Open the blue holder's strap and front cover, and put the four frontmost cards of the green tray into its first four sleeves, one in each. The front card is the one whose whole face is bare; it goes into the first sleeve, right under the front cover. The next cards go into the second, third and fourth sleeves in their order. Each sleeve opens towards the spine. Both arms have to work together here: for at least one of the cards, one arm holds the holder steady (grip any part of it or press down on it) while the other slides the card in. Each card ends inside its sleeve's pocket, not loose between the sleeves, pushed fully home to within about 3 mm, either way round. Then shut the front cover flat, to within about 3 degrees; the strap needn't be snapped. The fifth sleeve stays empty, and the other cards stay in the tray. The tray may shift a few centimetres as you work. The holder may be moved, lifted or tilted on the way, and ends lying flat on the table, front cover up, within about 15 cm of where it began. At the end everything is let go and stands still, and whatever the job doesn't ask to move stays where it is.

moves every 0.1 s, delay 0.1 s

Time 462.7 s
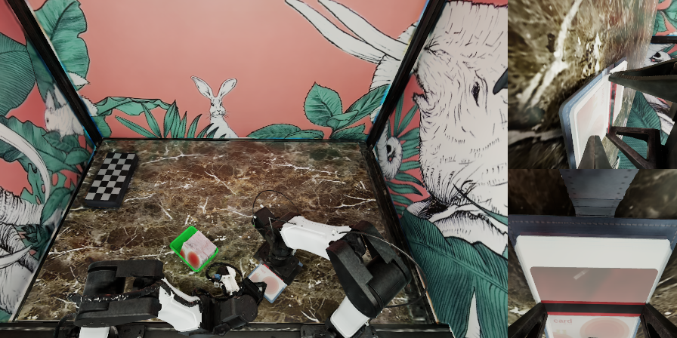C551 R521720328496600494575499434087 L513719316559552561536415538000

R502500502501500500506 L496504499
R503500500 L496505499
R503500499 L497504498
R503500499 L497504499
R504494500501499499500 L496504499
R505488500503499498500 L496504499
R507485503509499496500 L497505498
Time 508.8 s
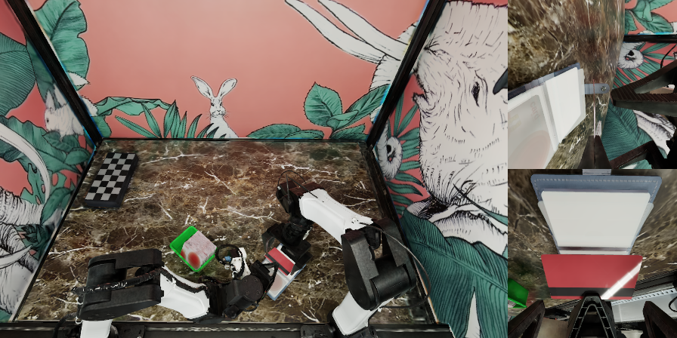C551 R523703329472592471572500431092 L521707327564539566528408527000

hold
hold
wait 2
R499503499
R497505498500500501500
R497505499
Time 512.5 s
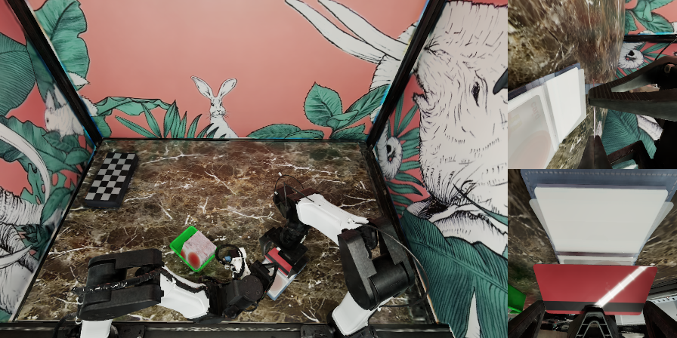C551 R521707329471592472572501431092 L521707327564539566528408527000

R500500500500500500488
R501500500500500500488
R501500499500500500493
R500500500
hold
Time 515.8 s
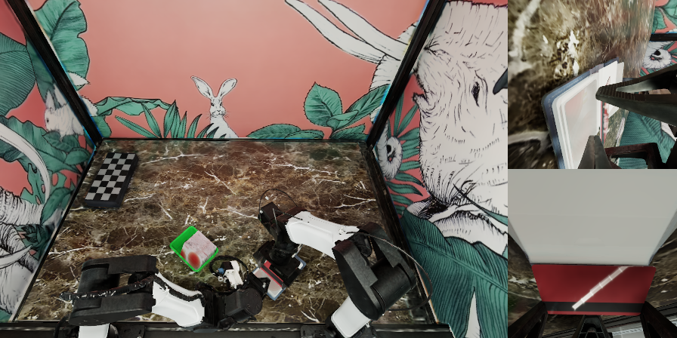C551 R518716323481596480573500431085 L515716318559554561538416537000

R498502504503501499500 L496518499
R499502503502501498500 L495515499
R499501503 L495512499
R499501503 L495509499
R499501503 L494510499
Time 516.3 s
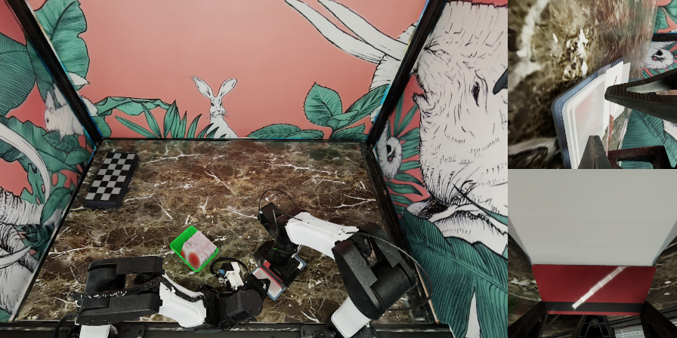C551 R518716324482596481572500431085 L515718318559554561538416537000

R499500503 L494510499
R499500502 L494510498
L494510499
L496507499
L496508499
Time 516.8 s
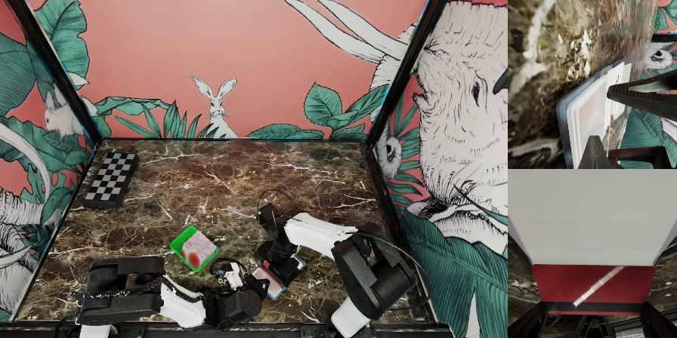C551 R518716324483597482572500430085 L515718318559553561537415538000

L496507499
R499499501 L496507499500501503500
L495507499500501503500
L495507499500501504500
L495507499500501504500
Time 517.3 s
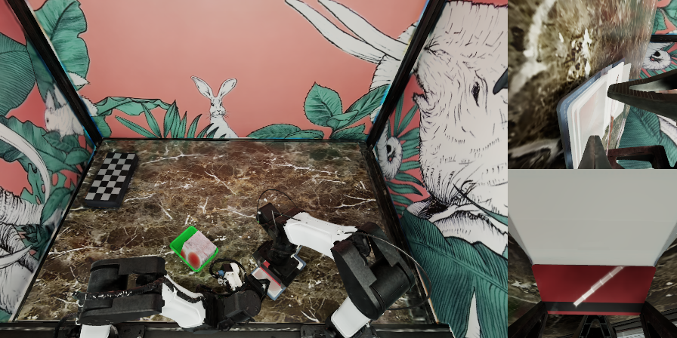C551 R518716324483597482572500430085 L515718318560552561535415538000

L496507499500501504500
L496506499500501504500
L496506499500501503500
L496506499500501503500
L497506499499500503500
L497506499499500503500
L497505499499500503500
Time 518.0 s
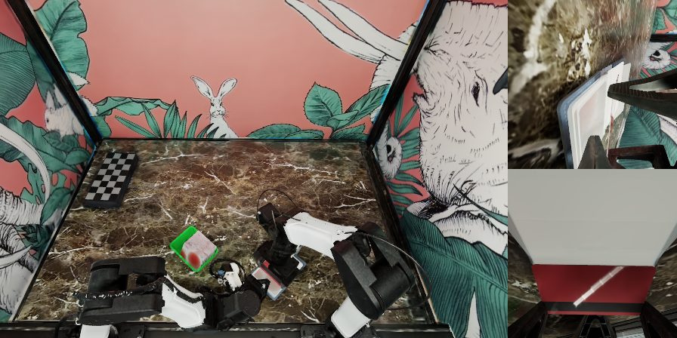C551 R518716324483597482572500430085 L515718318560552561536415538000

L497505499499500503500
L497505499499500503500
L497505499499500503500
L497505499499500503500
L497505499
R500501500 L497505500
R500502500 L497505500
R500504500 L497505499
R500505500 L497505499
R501505499 L497505499
R501506498 L497505500
R502506497 L497505499
R502506497 L497505499
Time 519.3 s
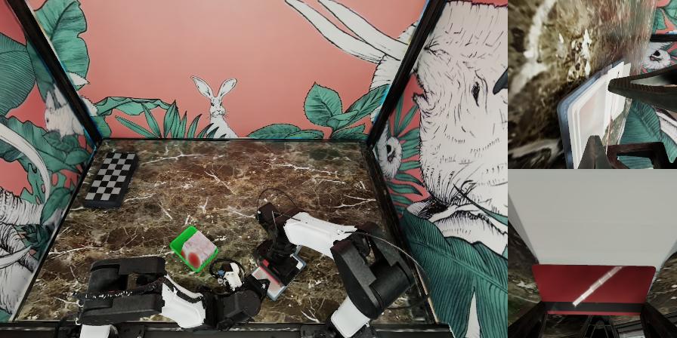C551 R517717325482597483572502430085 L515718318560552561536415538000

R503505496 L497505499
R503505496 L497505500
R503505495 L497505500
R503505495 L497505500
R503504495 L497505499
R503503496 L497505499
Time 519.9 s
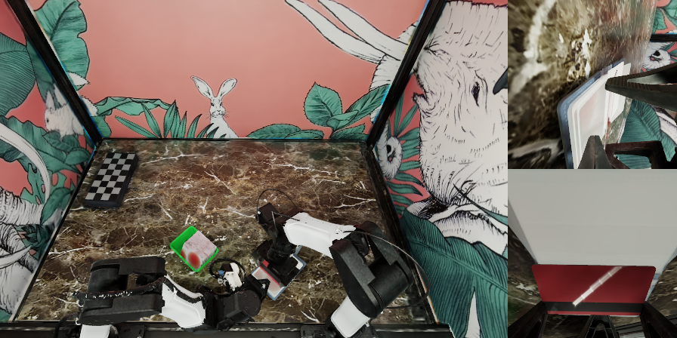C551 R517717325482597483572501430085 L515718318560552561536415538000

R501502498 L497505499
L497505499
L497505499
L497505500
L497505500
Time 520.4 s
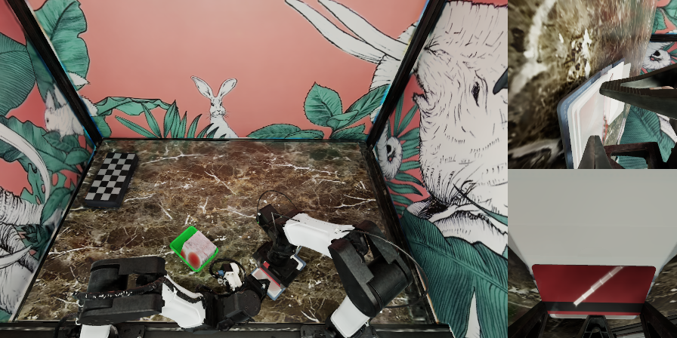C551 R518718324483597482572500430085 L515718318560552561536415538000

L497505499
L497505499
L497505499
R500499500 L497505500
L497505500
L497505500
L497505499
L497505499
L497505499
L497505499
L497505499
L497505500
L497505500
L497505499
L497505499
L497505499
L497505500
L497505500
L497505500
L497505499
L497505499
L497505499
L497505499
L497505499
L497505499
L497505500
L497505500
L497505500
L497505499
L497505499
L497505499
L497505500
L497505499
L497505499
L497505499
L497505500
L497505500
R500499501 L497505499
L497505499
L497505499
L497505500
L497505500
L497505500
L497505499
L497505499
L497505499
L497505499
L497505499
L497505500
L497505500
L497505500
L497505499
L497505499
R502500501 L497505499
R504500502 L497505499
R505500502 L497505499
R506500503 L497505499
R505500503 L497505500
R504501502 L497505500
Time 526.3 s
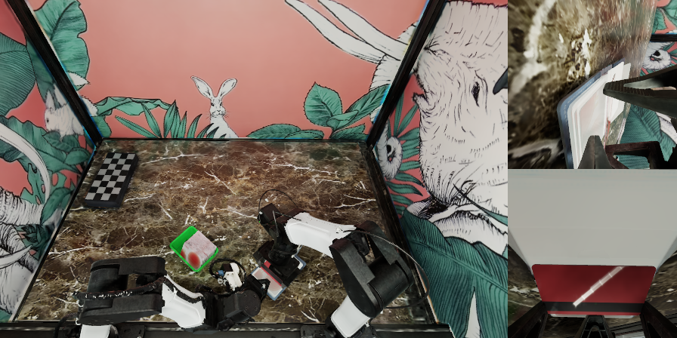C551 R518717325482597482572500431085 L515718318560552561536415538000

R503501501 L497505500
R502501501 L497505499
R502501500 L497505499
R502501500 L497505499
L497505500
L497505500
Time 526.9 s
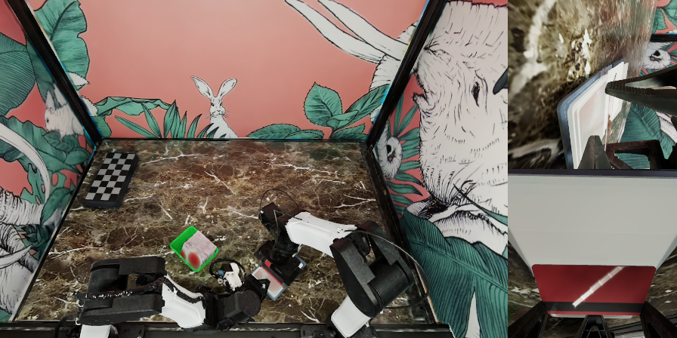C551 R519717325482597482572500431085 L515718318560552561536415538000

L497505499
L497505499
L497505499
L497505500
L497505499
R499501499 L497505499
R497501498 L497505499
R495501496 L497505500
R494501496 L497505500
R494501496 L497505499
R495501497 L497505499
R497502498 L497505499
R497502499 L497505500
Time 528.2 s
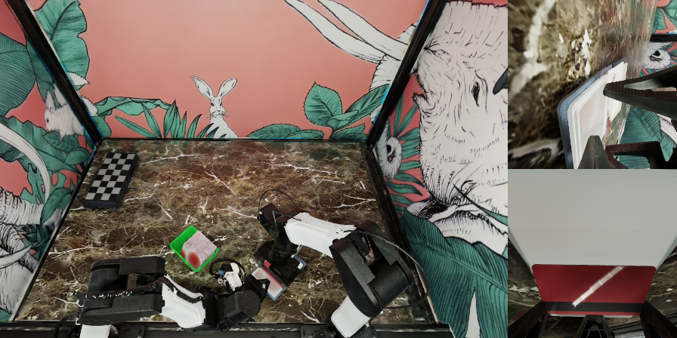C551 R518717324483597482573500431085 L515718318560552561536415538000

R497503499 L497505500
R497503499 L497505500
R498503499 L497505499
R499503499 L497505499
R500503499 L497505499
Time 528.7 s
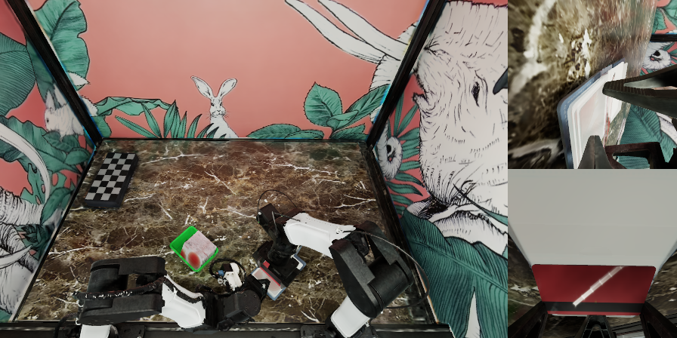C551 R517717324482597482572501431085 L515718318560552561536415538000

R500503499 L497505499
R501503498 L497505499
R501502498 L497505500
R501502499 L497505500
L497505500
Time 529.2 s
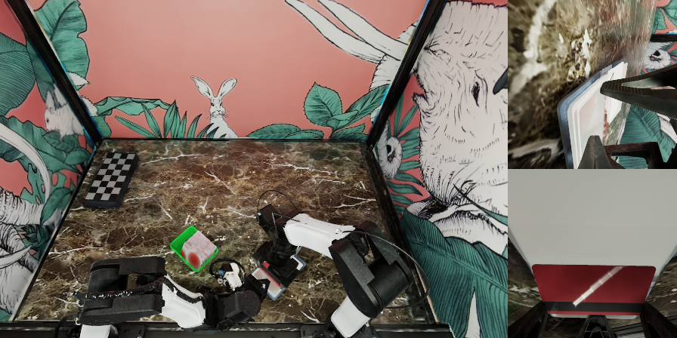C551 R517718324482597482572500431085 L515718318560552561536415538000

L497505499
L497505499
L497505499
L497505499
L497505499
R501499501 L497505500
R502499502 L497505500
R504499502 L497505499
R505499503 L497505499
R505499503 L497505499
R506499504 L497505500
R506499503 L497505500
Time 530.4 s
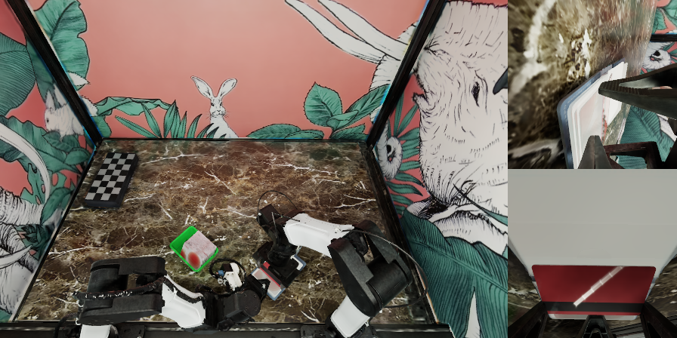C551 R518718324482597482572500430085 L515718318560552561536415538000

R506500503 L497505500
R506500503 L497505499
R506500503 L497505499
R506500503 L497505499
R506500503 L497505499
R506500503 L497505499
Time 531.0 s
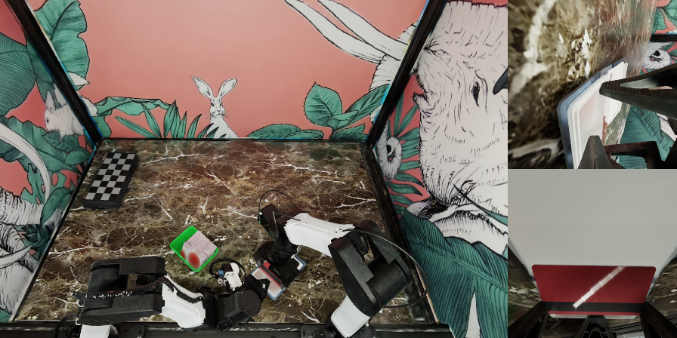C551 R518718324481596481572500430085 L515718318560552561536415538000

R506500503 L497505499
R505500503 L497505500
R505501503 L497505500
R505501503 L497505499
R504501503 L497505499
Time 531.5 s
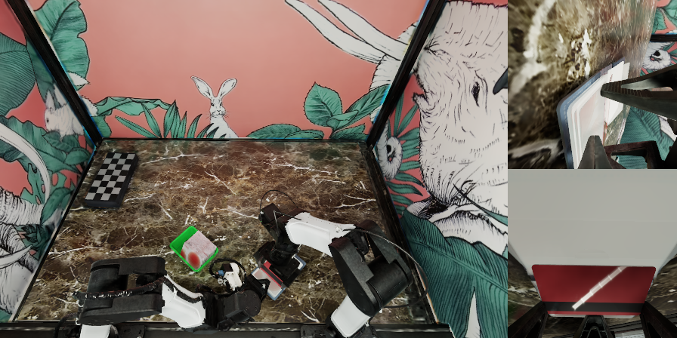C551 R518718324481596480572500431085 L515718318560552561536415538000

R504500503 L497505499
L497505500
L497505499
L497505499
L497505499
L496505500
R500500502 L496505500
R500500503 L496505500
R500500504 L497506499
R500500505 L497506499
R502501506503501497500 L497507499
R503502507505501496500 L497507499
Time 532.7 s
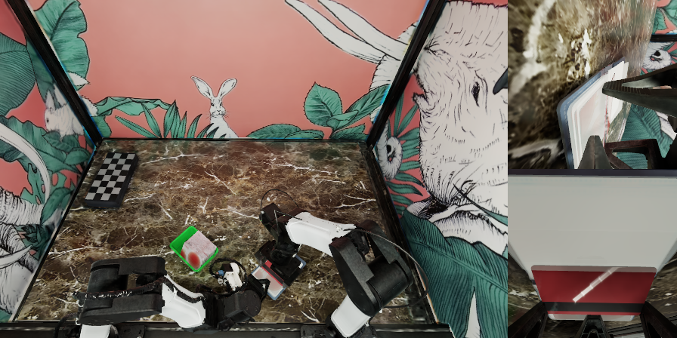C551 R519718325483597482573500431085 L515718318560552561536415538000

R504502508505501495500 L496507499
R505502509506501495500 L496507499
R504502509505501497500 L496507499
R505502509504501497500 L497507499
R502501507 L497507499
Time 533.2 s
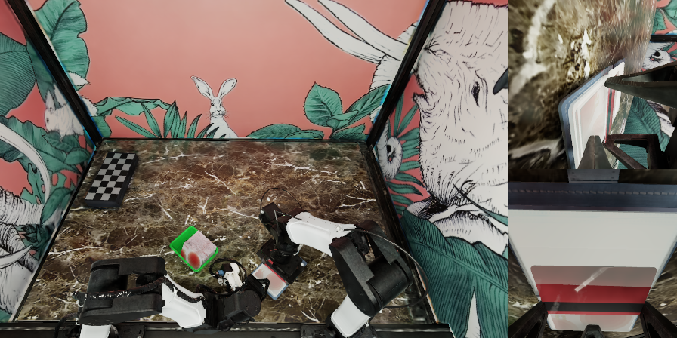C551 R523719329492599490572499431085 L515718319560552561536415538000

R498501503501500502500 L497507499
R496501502500500503500 L497507499
R494501500499499504500 L497507499
R495501502500499503500 L497507499
R497502504501499502500 L497507498
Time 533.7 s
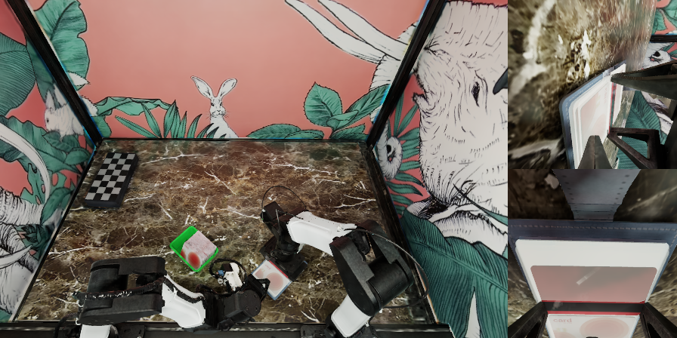C551 R525719330494600492571499430085 L515718319559552561536415538000

R497502504 L497507498
R497502503 L497507498
R497502503 L497507499
R497502503 L497507499
R497502502 L497507499
R497502502 L497507499
R497502502 L497507499
R497502502 L497507499
R497502501 L497507498
R497501500 L497507498
